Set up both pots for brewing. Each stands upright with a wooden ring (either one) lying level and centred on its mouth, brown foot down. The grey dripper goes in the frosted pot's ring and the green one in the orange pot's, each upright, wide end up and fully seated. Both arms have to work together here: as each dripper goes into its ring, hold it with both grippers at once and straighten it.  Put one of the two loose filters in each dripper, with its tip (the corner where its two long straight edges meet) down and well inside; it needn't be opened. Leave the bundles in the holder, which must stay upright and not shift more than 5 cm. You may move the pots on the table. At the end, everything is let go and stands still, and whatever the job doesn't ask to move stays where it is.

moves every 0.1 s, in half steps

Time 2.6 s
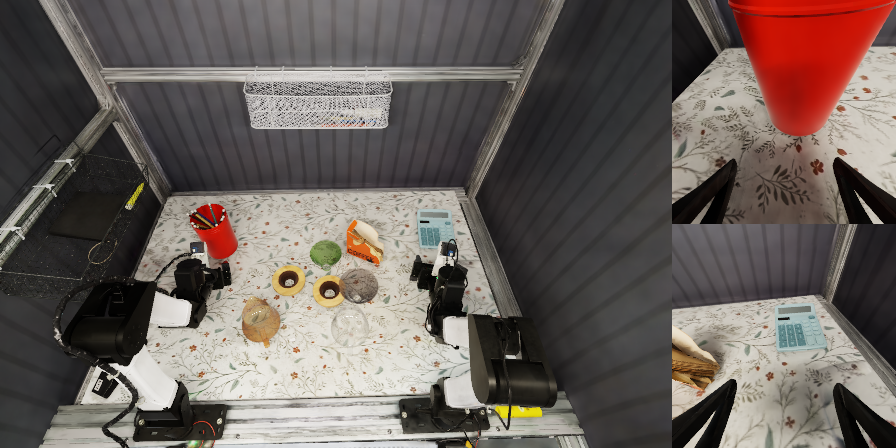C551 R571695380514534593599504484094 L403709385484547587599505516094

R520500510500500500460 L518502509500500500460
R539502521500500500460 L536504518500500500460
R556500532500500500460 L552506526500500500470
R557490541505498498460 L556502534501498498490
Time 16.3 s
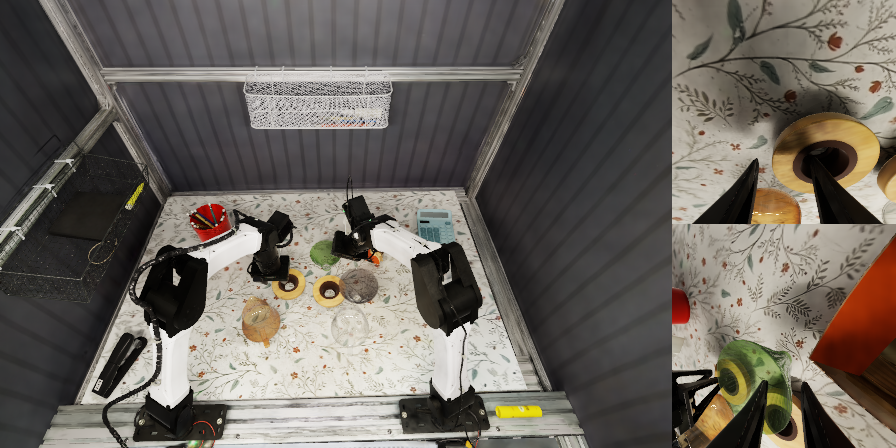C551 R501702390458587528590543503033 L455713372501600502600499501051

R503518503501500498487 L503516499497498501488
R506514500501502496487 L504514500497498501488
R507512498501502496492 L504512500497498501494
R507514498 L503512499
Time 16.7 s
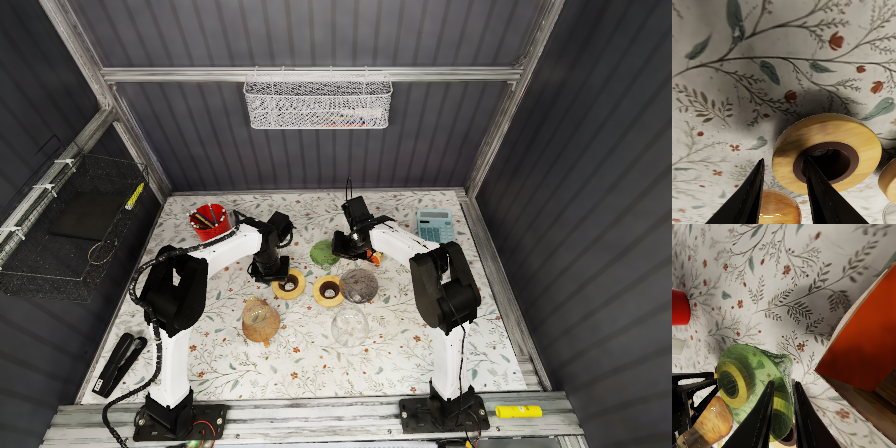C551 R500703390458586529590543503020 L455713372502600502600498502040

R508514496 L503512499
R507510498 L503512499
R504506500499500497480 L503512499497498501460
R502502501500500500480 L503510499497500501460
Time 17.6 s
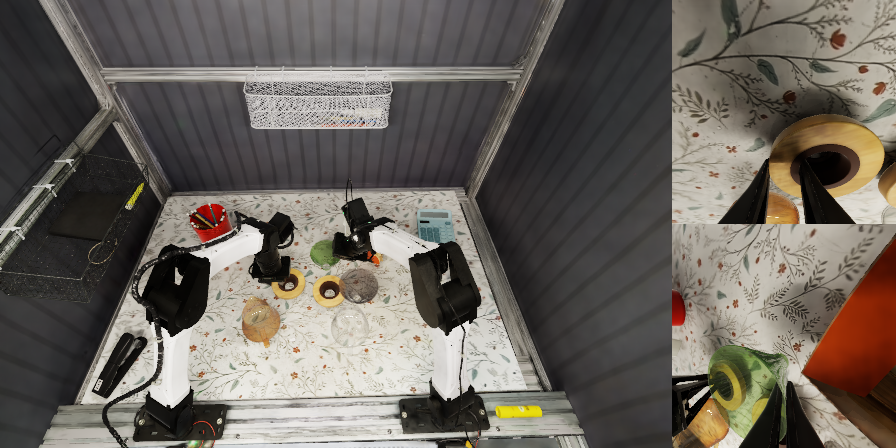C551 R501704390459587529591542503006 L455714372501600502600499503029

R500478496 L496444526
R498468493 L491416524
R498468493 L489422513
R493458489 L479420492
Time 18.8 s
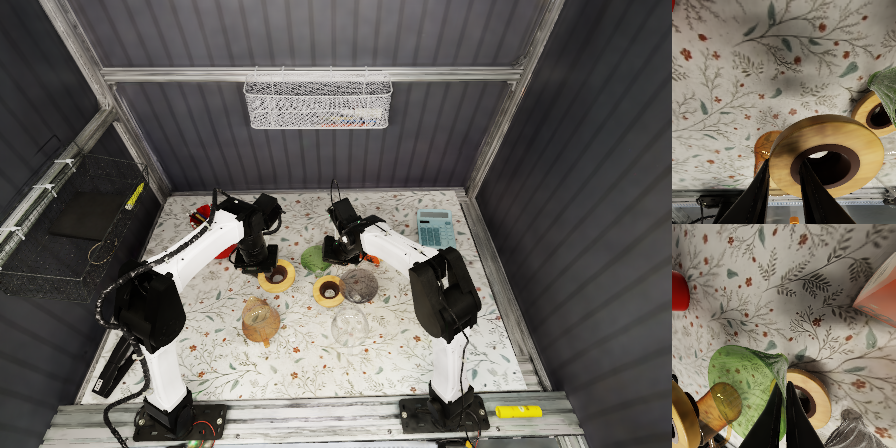C551 R494697381462589524592538503006 L450689362501600500600499503029

R458404463509504510495 L454456412
R462404460509504510495 L455464415
R464406461507506509495 L454472417
R461402456509506510495 L459492427507500498490
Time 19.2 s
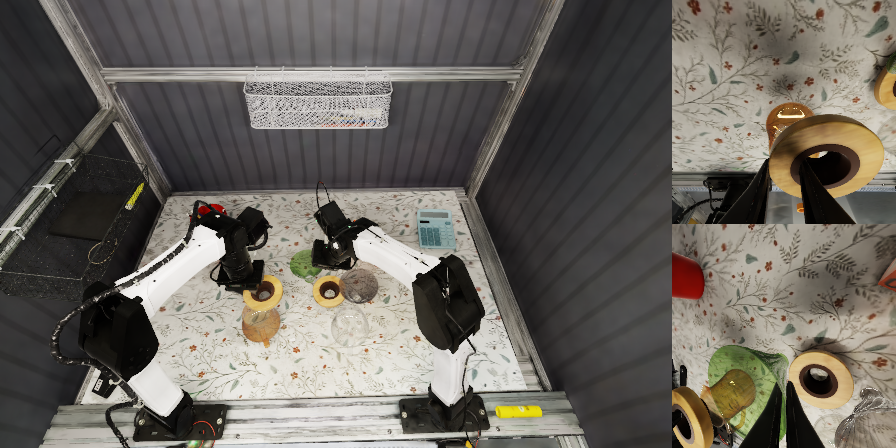C551 R488691373462589524592538503006 L443687348500600498600500503029

R461404456509506510495 L465510440508500496490
R465408457509506510495 L470520450508500496490
R478418474507506509495 L482510474510500497490
R483424483507506509495 L491492495512500496490
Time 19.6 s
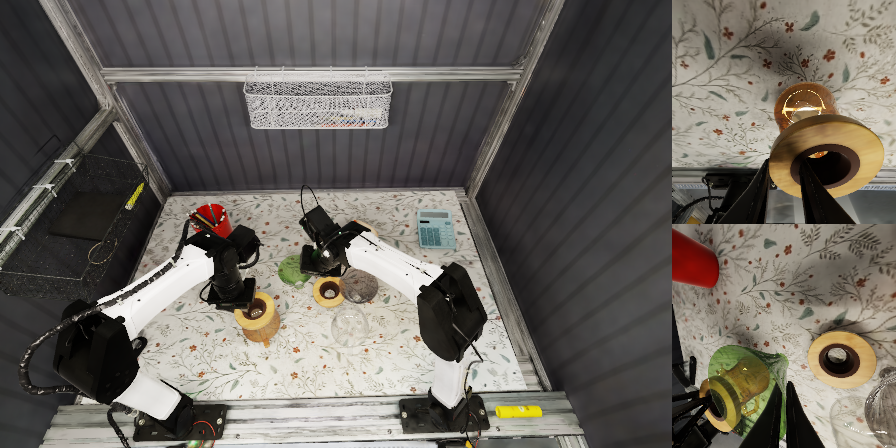C551 R482686365462589524592539504006 L440692340499600496600501503029

R486426486507506509495 L498484506512500496490
R485428482510506508495 L495482502510500495490
R482426480509504510495 L494482500508500496490
R484426485511504511495 L493482497508500496490
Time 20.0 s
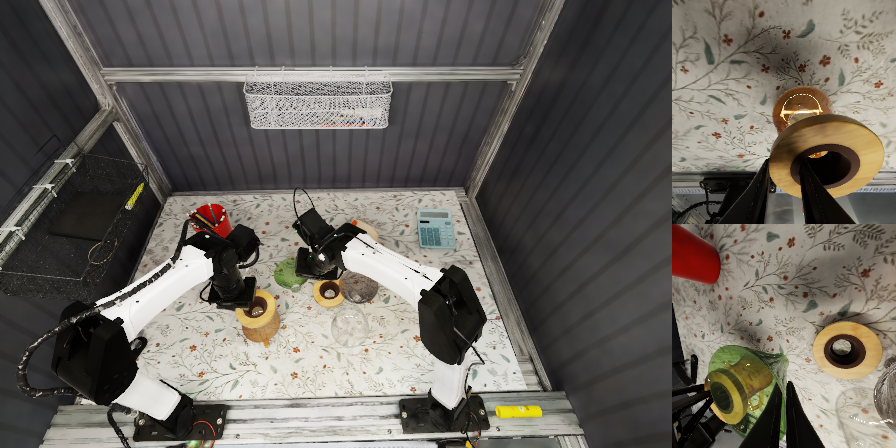C551 R480684362463590523593537503006 L440691341501600499600499503029

R488426491510504512495 L495484496507500498490
R491428495511504511495 L495492496
R489430494509504510495 L496498499
R488428493508502512495 L496504499
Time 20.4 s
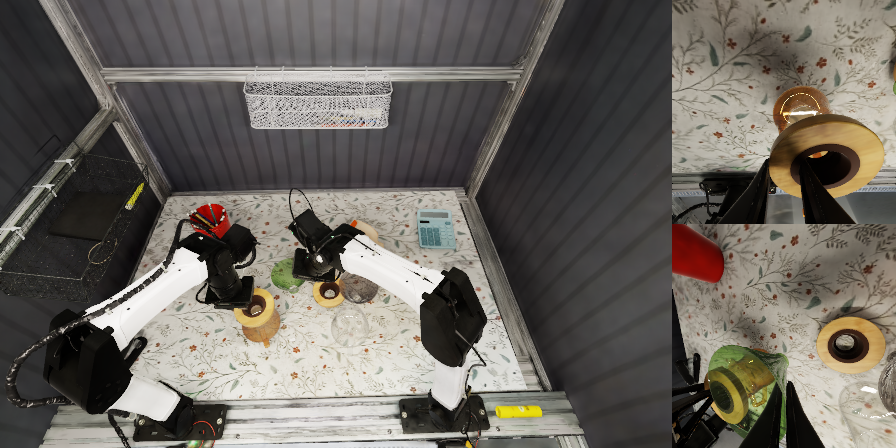C551 R479682360463590524593537502006 L440689341502600502600498503029

R489432494508502512495
R494438498508502512495
R497440501509502510495
R497440503511502511495
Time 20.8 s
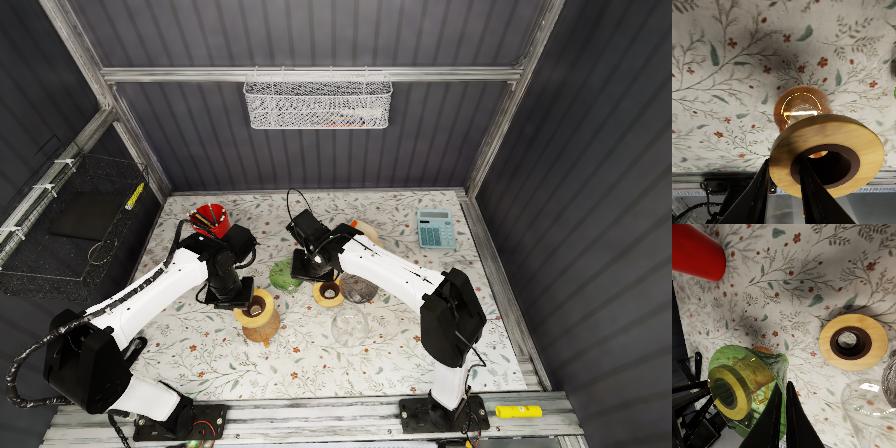C551 R478682359463590523593537502006 L439689340501600502600499503029

R497440503510502512495
R495440502510502512495
R494444504508502512495
R494462504508502507495
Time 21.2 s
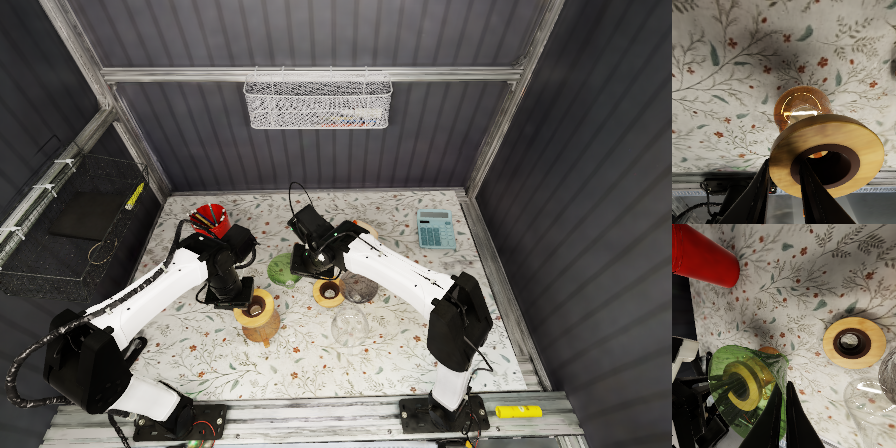C551 R478674360459587528591542503006 L439689340501600502600499503029

R497488501
R501510498
R503514499
R502514501
R502514501
R503514499
R503514499
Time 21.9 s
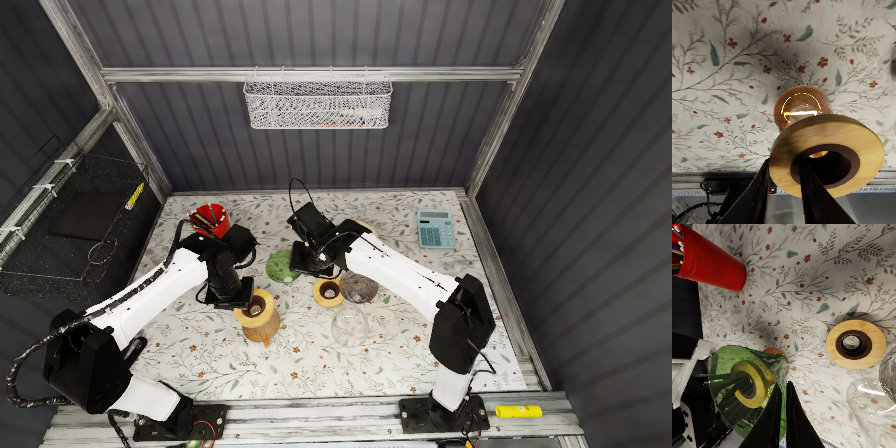C551 R477673360459586529591542503006 L439689340501600502600499503029

R503514499
R500510500
R499504502
R497504501
R497504501
R497504501
R499502502
R497504501
hold
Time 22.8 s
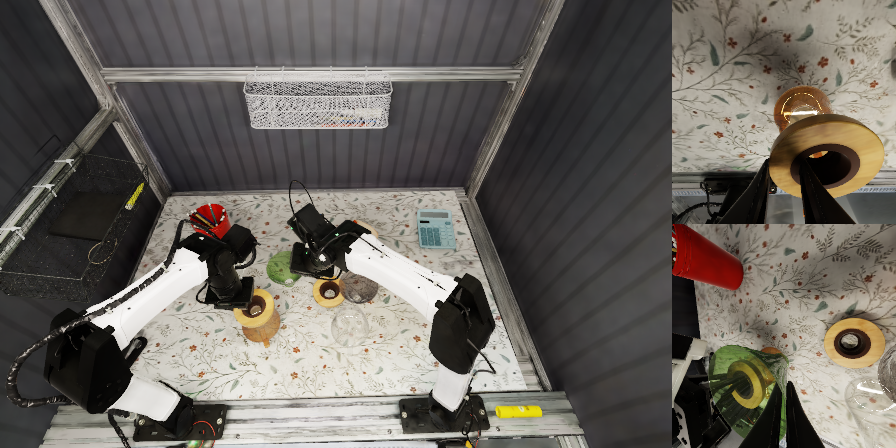C551 R478674359459587529591542503006 L439689340501600502600499503029

hold
hold
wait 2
L500510500
L500522500
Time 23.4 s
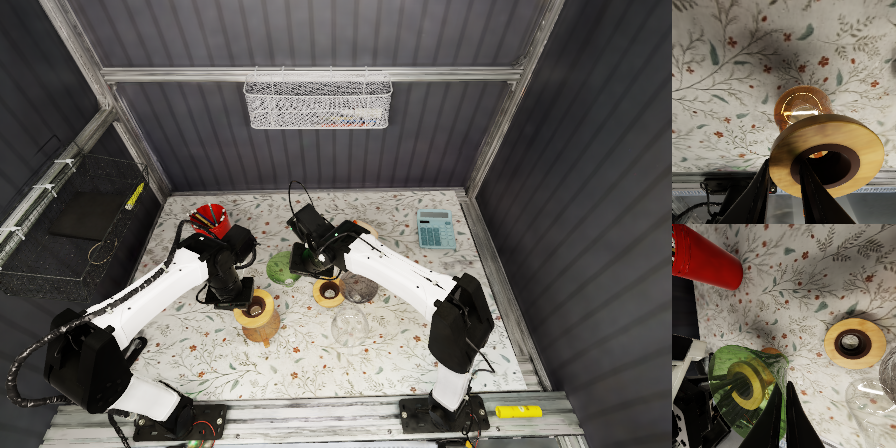C551 R478674360459587529591542503006 L439690340501600501600499503029

L499530502
L502530507
L505522510
L504516512
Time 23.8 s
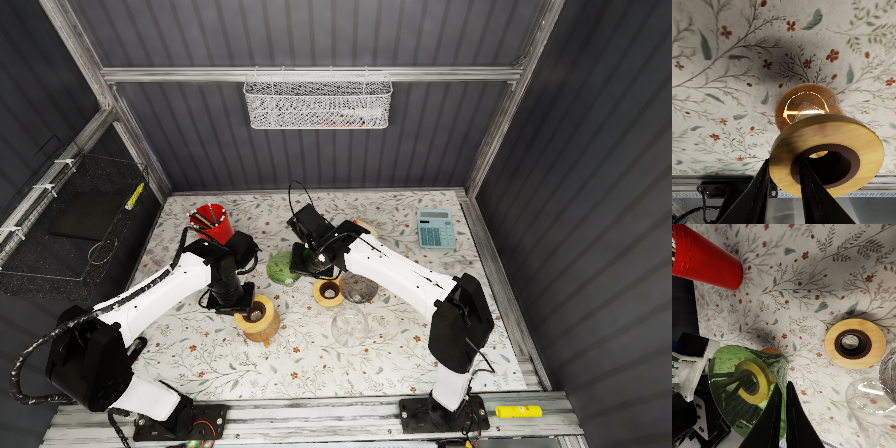C551 R478674360459587529591542503006 L439695339500600499600500503029

L505510510
L505506510
L502504507
L502504505
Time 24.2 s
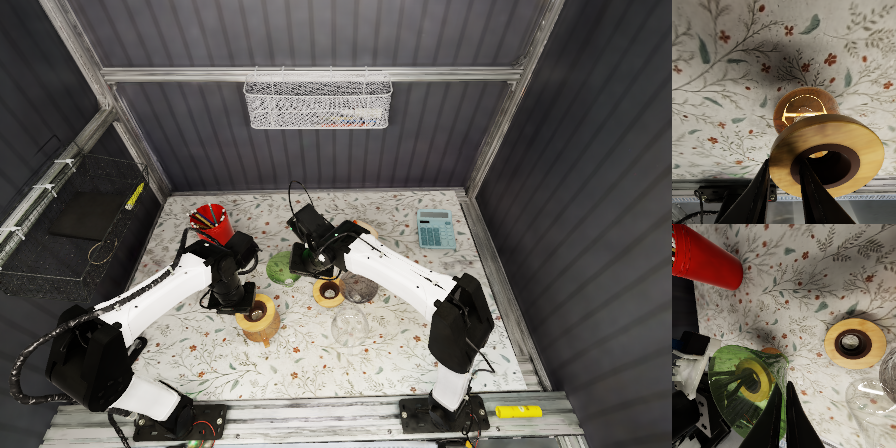C551 R478674360459587529591542503006 L439695340501600501600499503029

L500504504
L500504504
L501504503501502498516
L499504502500502500516
L500482500499500497514
L499456502500500494500
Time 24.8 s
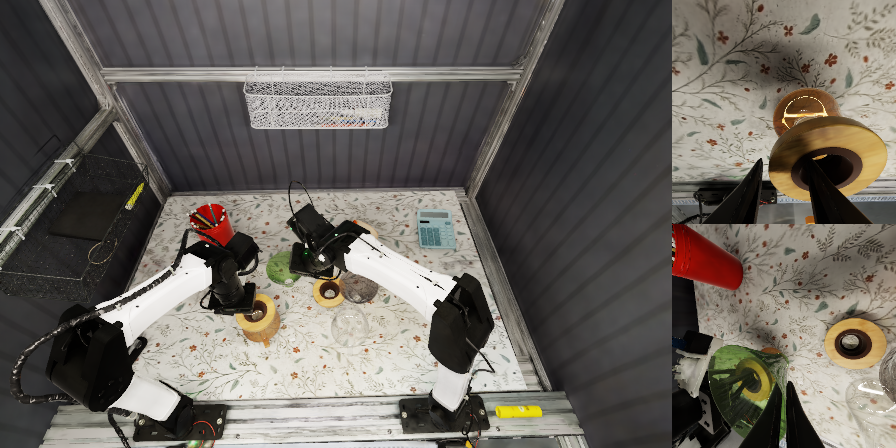C551 R478674360459587529591542503006 L439696340501600501600499502043

L493428502501500479500
L489404502503500463500
R493492491 L482390497503502452500
R484484481 L485382490503506446500
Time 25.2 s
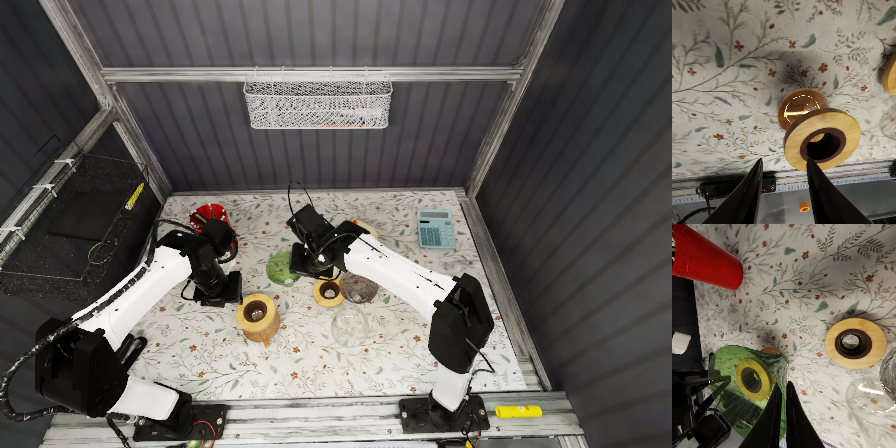C551 R477674359459587529591542503006 L435687342512599501599488506043

R484484481 L499408487503510458500
R476476474 L503412482501512458500
R469468469 L503406480502512456500
R470468472 L502408484503510458500
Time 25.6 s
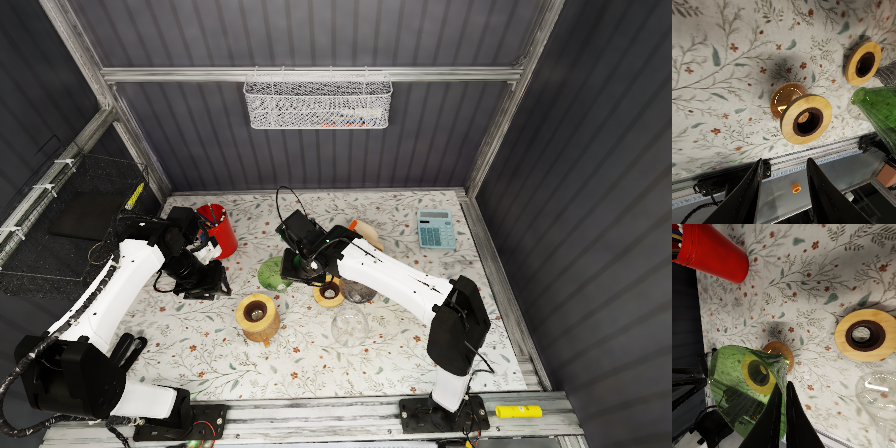C551 R472672354459587528591542504006 L430674342532595502594468506043

R461476462497502501495 L507430486505508470500
R460488459 L520458482501510479500
R459494461 L521472484501508485500
R472494472 L518474492502506488500
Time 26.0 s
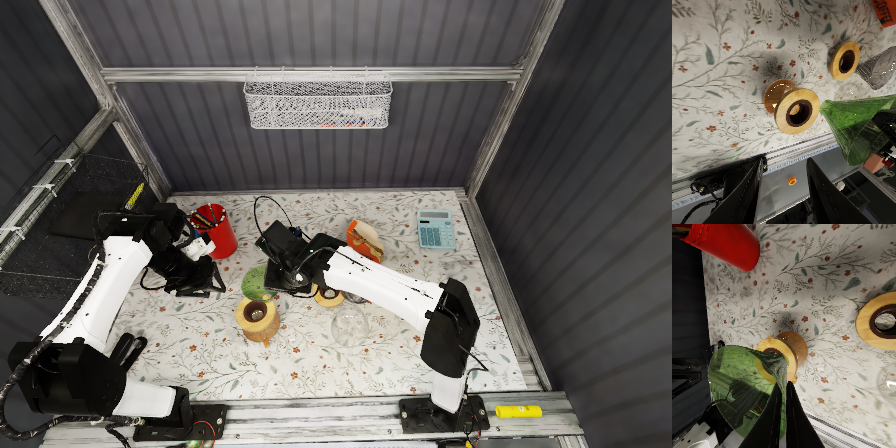C551 R464671346458587526591542505006 L430670341539592501592461505043

R478496483 L515476495504504491500
R483498494501506498495 L514476497504504491500
R481500495503506499495 L511480498505502493500
R479502492 L509484499504502495500
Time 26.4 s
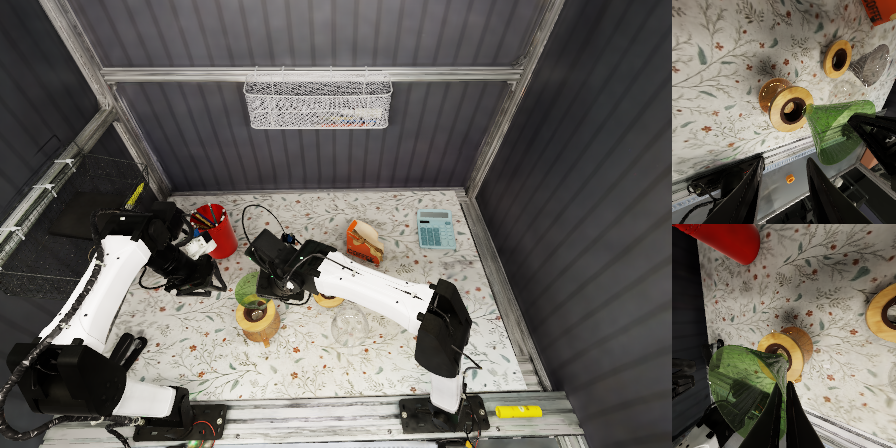C551 R461673343460588526591541504006 L431669341542591501591458503043

R483498494 L505490498
R483494500 L503492499
R484492503503504503495 L500496500
R482494502503504503495
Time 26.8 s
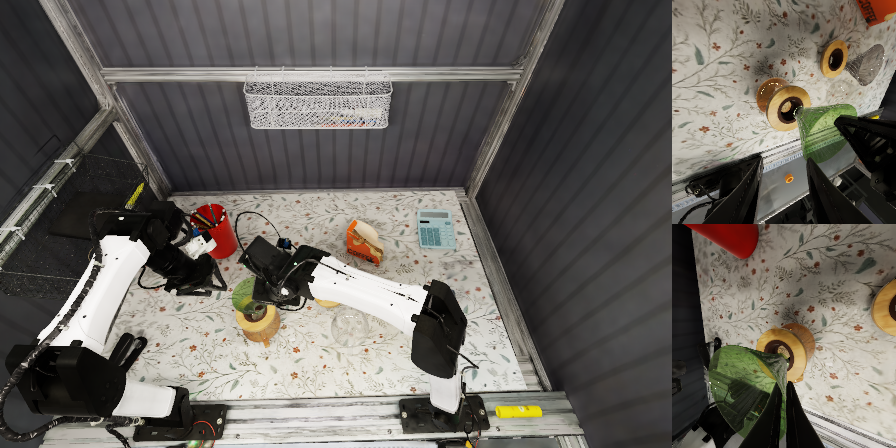C551 R460675341461588526592540503006 L432668341543590501590457503043

R478492500503502503495
R482488502505502504495
R487486506504502506495
R492482510504502506495
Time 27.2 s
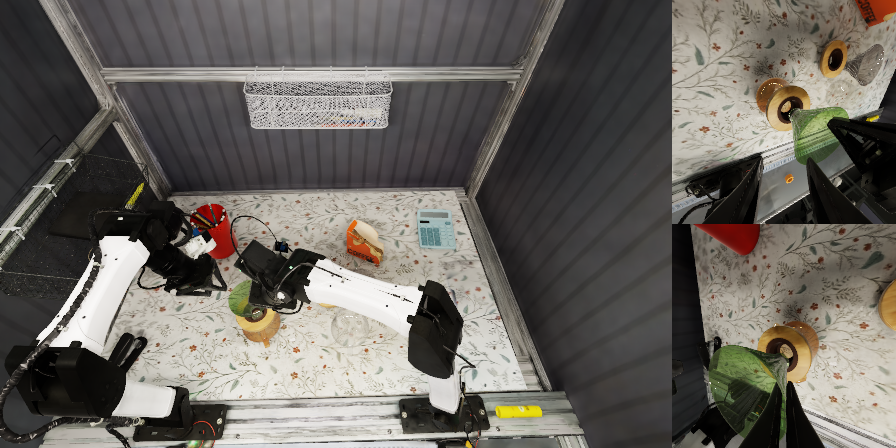C551 R458676340461588526592540503006 L432667341543590502590457503043

R494482511503502503495
R496484509
R496484509
R499488508
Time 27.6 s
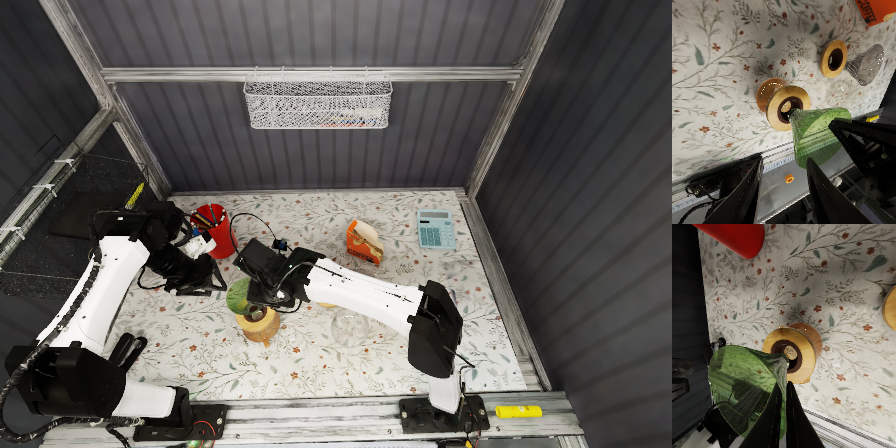C551 R457674341459587527591542503006 L432667341543590502590457503043

R502496505
R505500504
R504502501
hold
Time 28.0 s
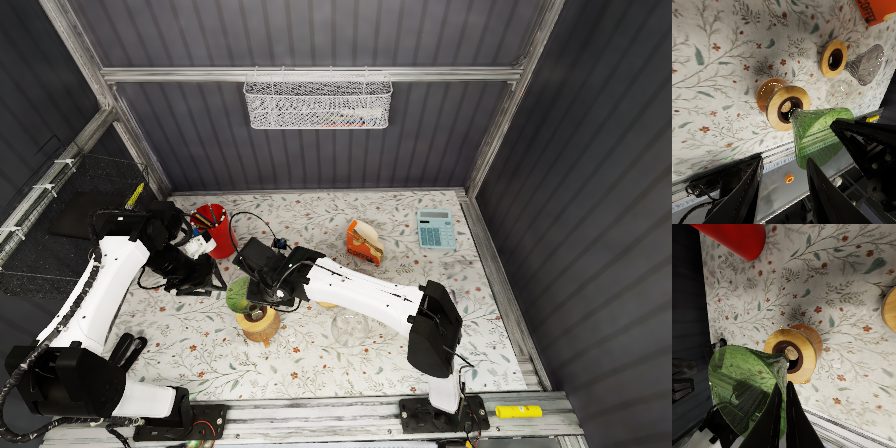C551 R457674341459587527591542503006 L432667341543590502590457503043

hold
hold
hold
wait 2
R500518500 L514522497
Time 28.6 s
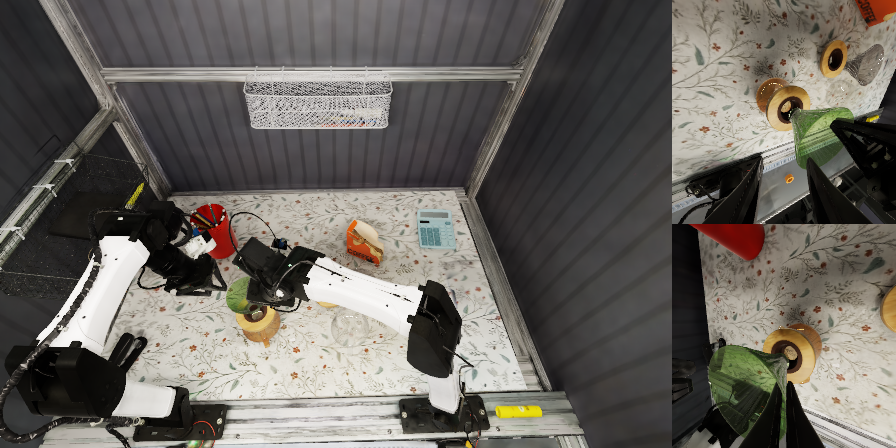C551 R457674341460587527591541503006 L432668341543590502590457502043

R499536502 L529544496
R500540500 L536564496
R500536500 L529566502
R496520500 L521556512500492500500
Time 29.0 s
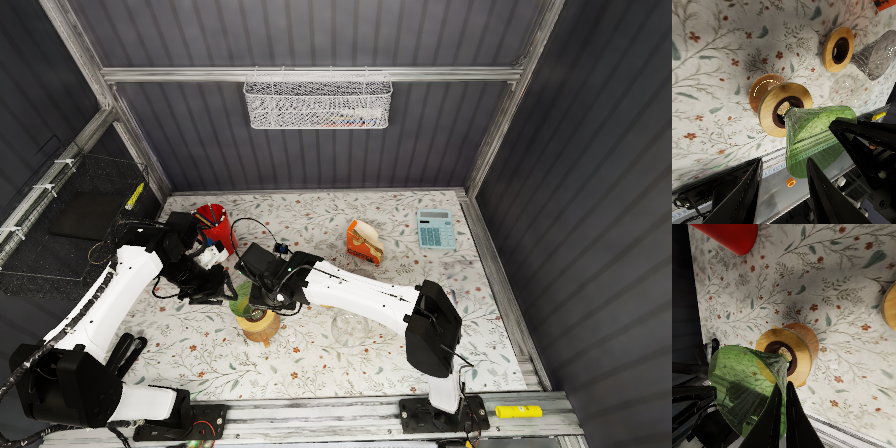C551 R457678341461588527592540503006 L437676339543590499590457500043

R495514502 L514538514503492499500
R497516501 L509528510503492499500
R501518498 L505516508502494501481
R501514498 L503512503500496500481
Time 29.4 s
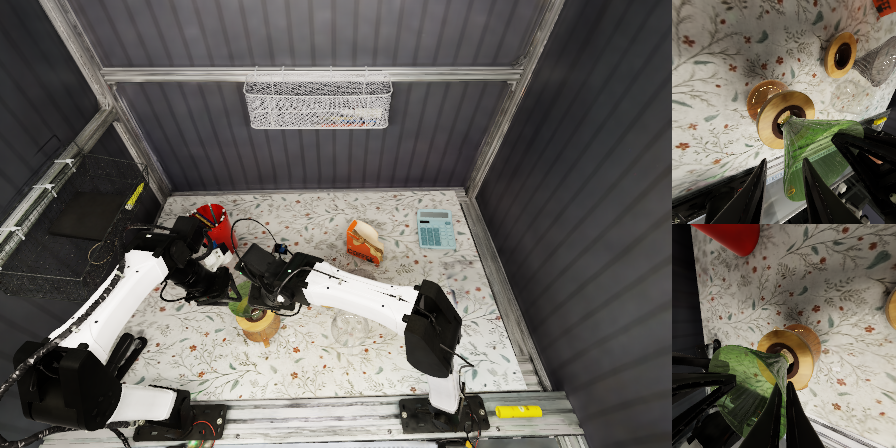C551 R457679341460587527591541503006 L439679340544590502590456501030

R501512498 L502508501497496501489
R501510498 L499510497
R501510498 L499510497
R501508498 L499510497
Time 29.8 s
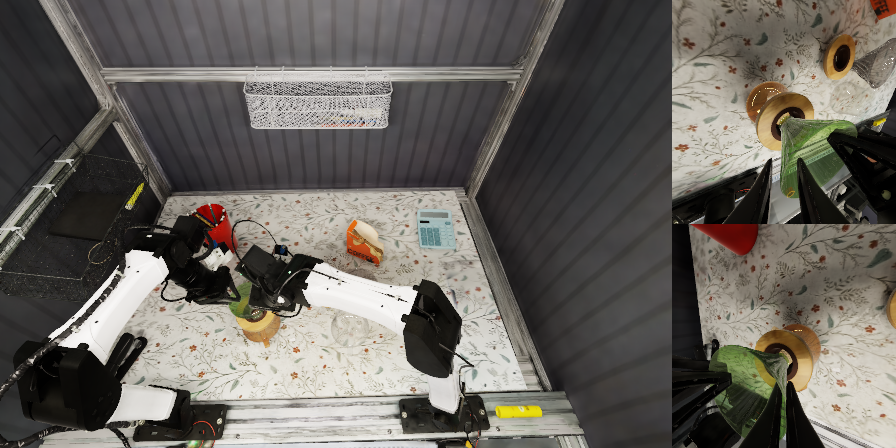C551 R457681341460588527591541503006 L439679340544590502590456501024

L499508497497498501476
L499508497497498501476
L499504497499498502492
R499494502 L498502499496494500495
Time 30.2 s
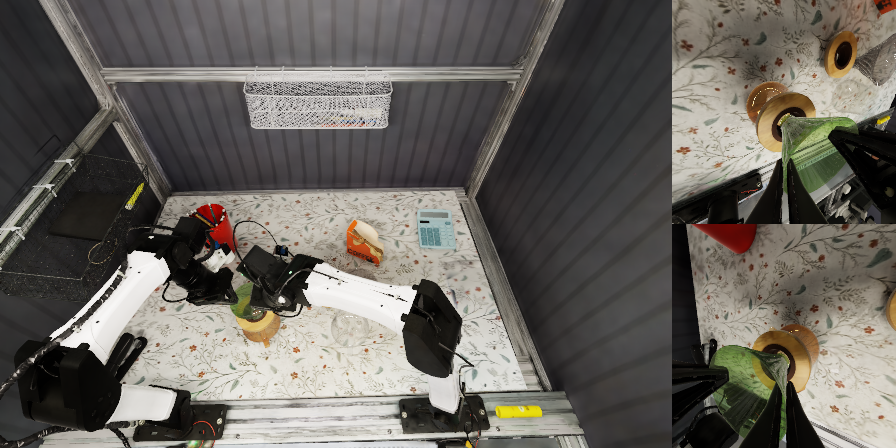C551 R457681341460588527591540504006 L439680340543590502590457498005

R499494502 L498500499494492500500
R499494502 L498500499494492500500
R499504504 L498510499496492500496
R499512504 L500518500496492499496
R499516504 L500522500496494499496
R498514506 L500520500496494499496
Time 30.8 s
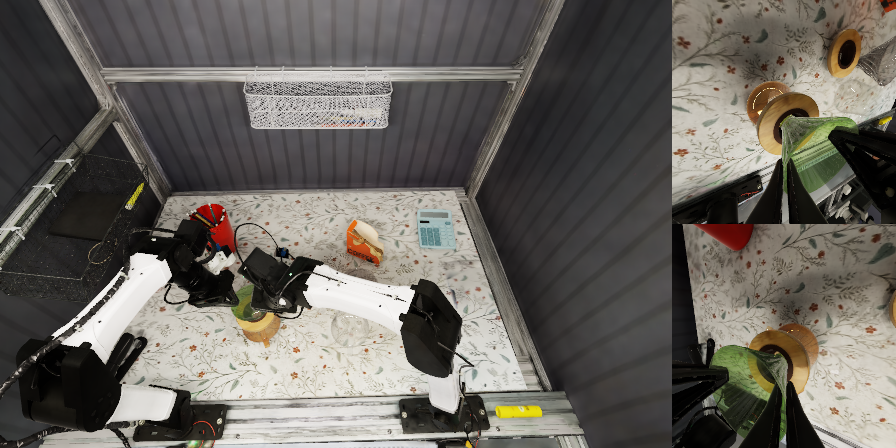C551 R457684341460588526591540504006 L439682340543590502590457499005

R498512506 L499518504498494499496
R498512506 L499518502498494499496
R498512506 L499518502496494500496
R497514507 L499520504496494500496
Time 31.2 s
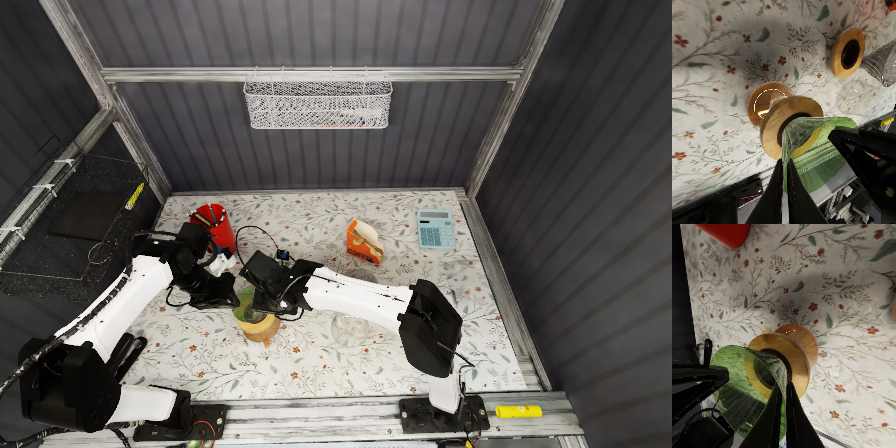C551 R457686341460588526591540504006 L439684340543590502590457499005

R497508507 L499514504497494501496
R498508506 L499512502496494500496
R496506505 L499512504496494500496
R496508505 L499512504496494500496
R498508506 L499512504496494500496
R498508506 L499512504496494500496
R496506505 L499512504
R496506505 L499512502
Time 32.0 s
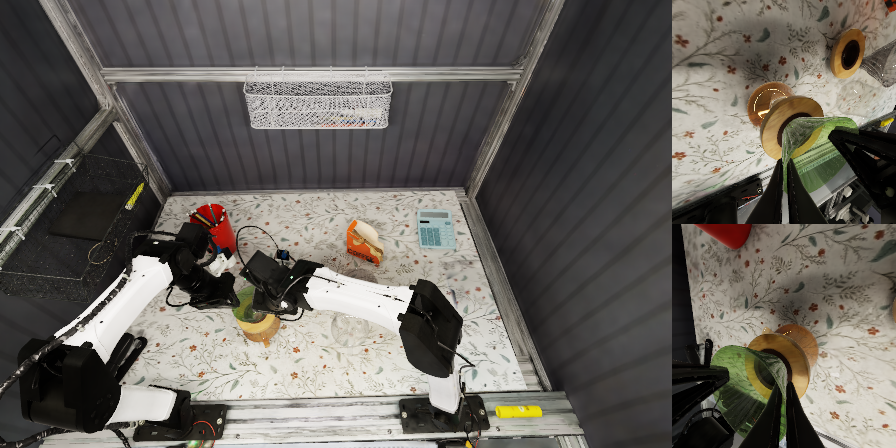C551 R457686341460588526591541504006 L439684340543590502590457499005

R499504502502500501495 L499506502498496499496
R502500501503498499495 L500500500500498500496
hold
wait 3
R502500501503500499531 L500500500498498499532
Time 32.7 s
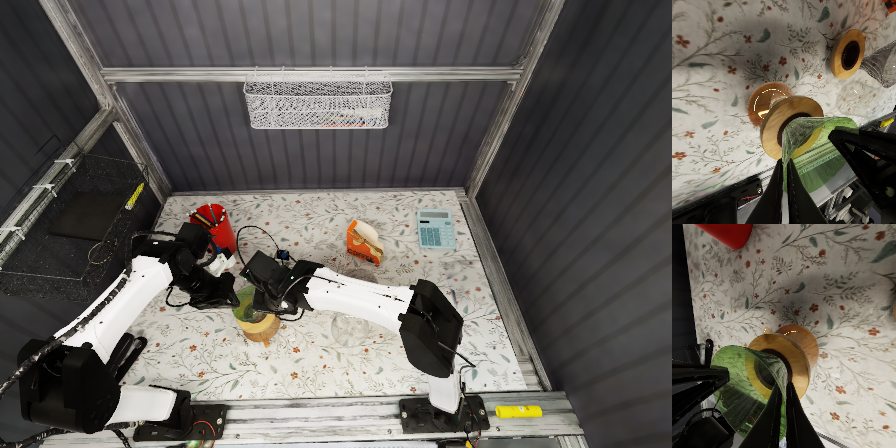C551 R457686342459587527591541504010 L439684340543590503590457501009

R502500501503500499531 L500500500498498499532
R503502497501498498521 L502500501503504499522
R505504491498496495500 L502498501504510500500
R515488482496496494500 L491480501506512500500
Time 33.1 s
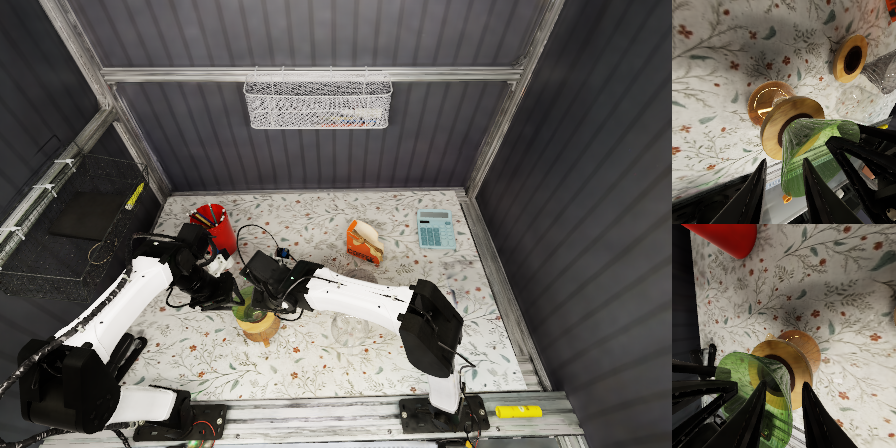C551 R456685343459586530591542504035 L439685340543590502590457506035

R526470478496496494500 L483460500506512500500
R545446476493494495500 L475432510505510504500
R559424479494494500500 L470412518505510508500
R576430492490492503500 L490434539503510514516
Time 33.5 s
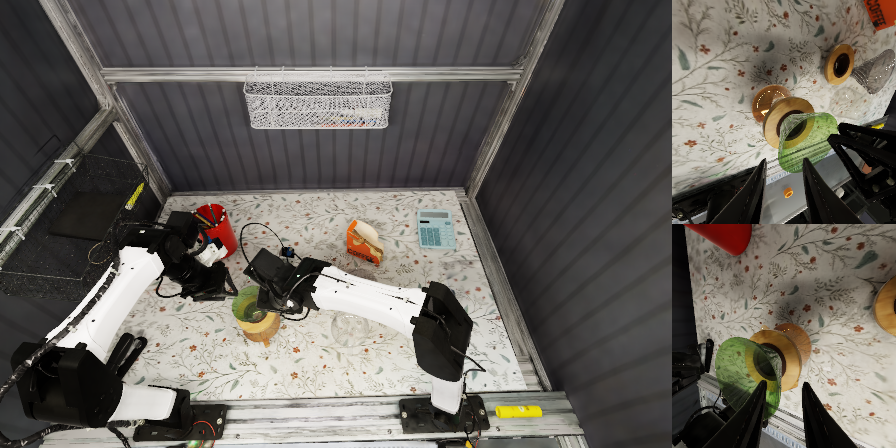C551 R462680341460587528591541504035 L436675343542591505591458504039

R587450503488492504500 L507466550498508516516
R590482510487492500500 L520494555495508519509
R592510507484488496500 L534512558495506519500
R585520502482484496500 L542518559499504519500
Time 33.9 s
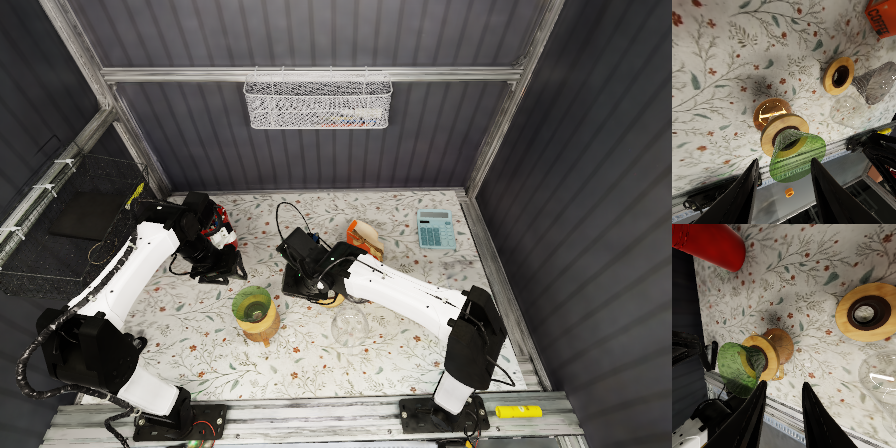C551 R476675346459587526590543501035 L440674352535594501594465502051

R578520502484484498500 L546522560502502518500
R578516504485484501500 L552528560504500518500
R578516504486482503500 L556532562506498519500
R576516503485482505500 L557532558508498518500
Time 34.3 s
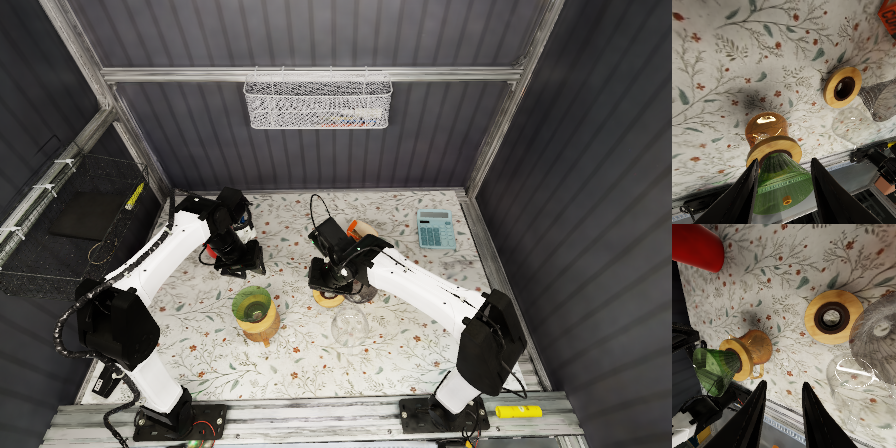C551 R490678351459589522591542500035 L449680359527596498596473503051

R575518500485482505500 L561534553508500518500
R573520500485482505500 L563536549508498518500
R570520496485482505500 L564538545506500517500
R570520496485482507500 L565540537506498517500
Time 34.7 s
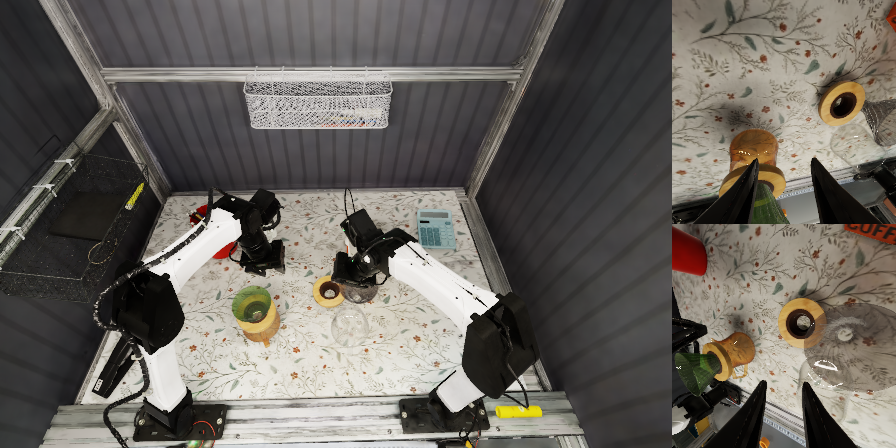C551 R504682356458589517590543499035 L460688364519598499598482502051

R570520494485480507500 L568542530506498517500
R569520494485480507500 L567540525507500515500
R569522494485480507500 L570540518507500515500
R566524490482480508500 L569540515507500515500
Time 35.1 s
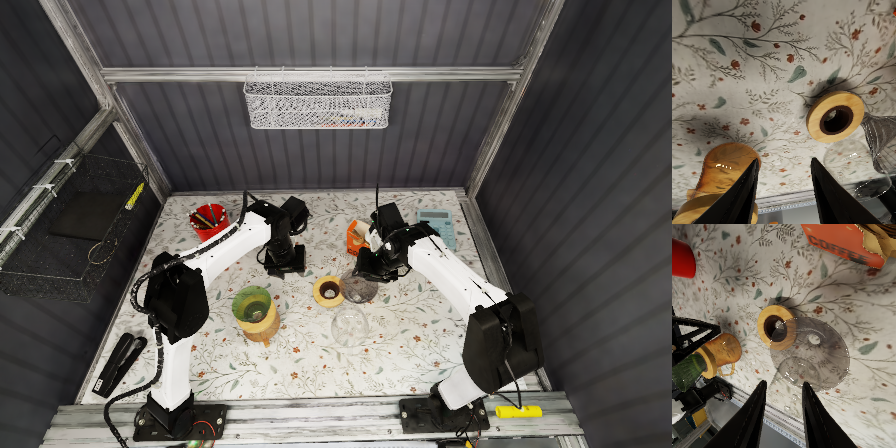C551 R517684360457589514590544500035 L472695366512599499599488502051

R560530488480482507500 L563538509505498515500
R539528482480482507500 L546526509507500511500
R524526481482482508500 L534524506505500510500
R516520480484484509500 L526520505505500508500
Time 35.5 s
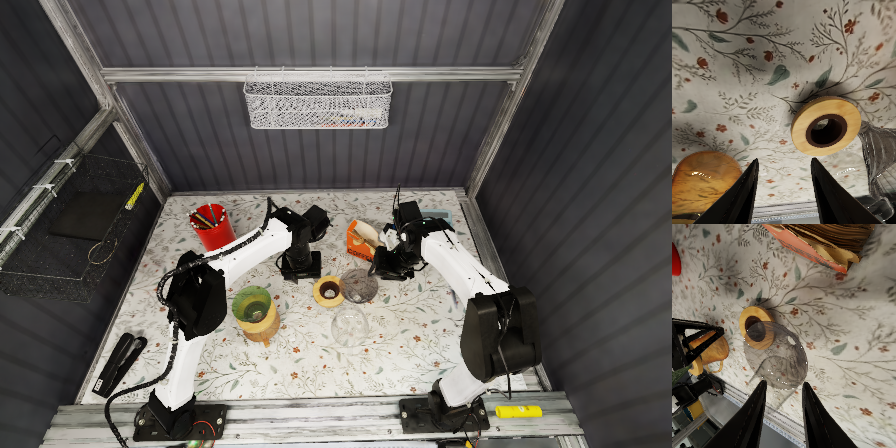C551 R527688362457590510590543502035 L480701366507600499600493503051

R513518482484488509500 L528520506505500508500
R513516483486490510500 L525522501504502508500
R510512485486492510500 L523518502504502508500
R504512482485492511500 L518514504504504506500
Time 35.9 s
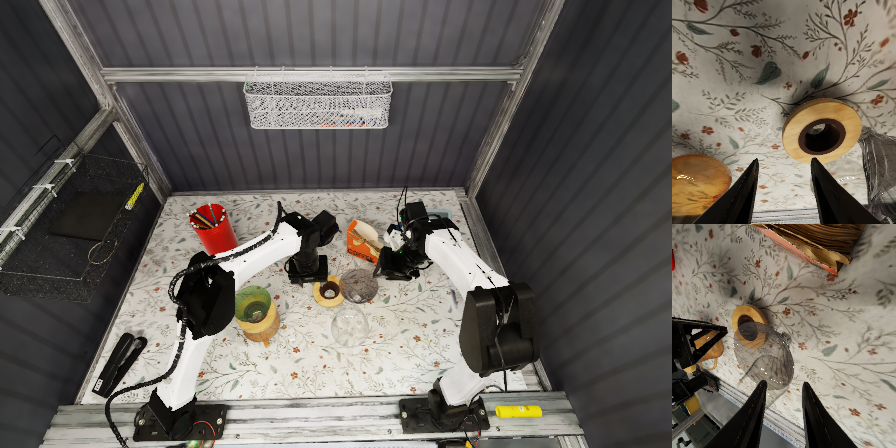C551 R530690363456590508590544503035 L483704365505600499600495505051

R501512481483492511500 L517512506504504506500
R500510483483492511500 L517510506504504506500
R502510484486492510500 L518512504504504506500
R499504485488494510500 L514512503504504506500
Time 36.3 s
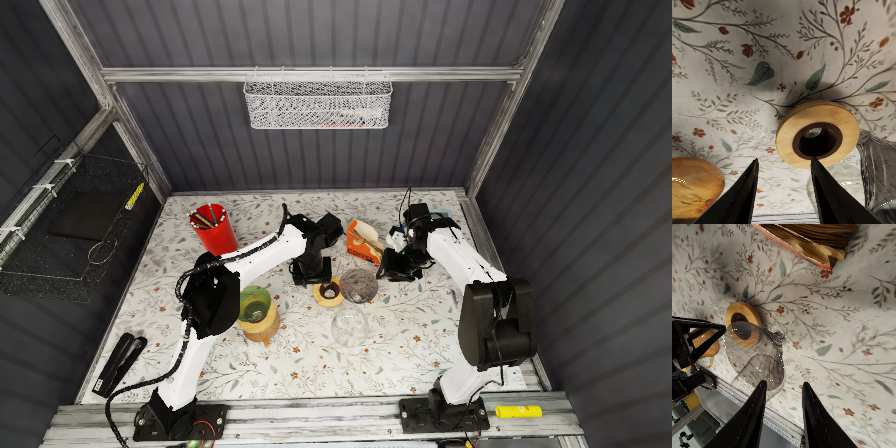C551 R533692363456590505590544504035 L485706365504600500600496505051

R495500485488494510500 L509508504504504506500
R489498483488496510500 L506504507505504504500
R487498482488496510500 L504502506503504503500
R487496482488496510500 L504502506503506503500
